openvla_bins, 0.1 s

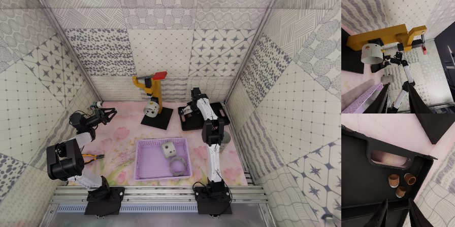R 159 -16 1042, -13 32 94, -41 -88 25, 34. L -349 -14 802, 82 -48 30, 6 -47 -88, 32. Camera 895, 1 -63 -78

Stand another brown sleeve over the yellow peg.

128 127 130 129 129 128 96 128 128 128 128 128 128 88
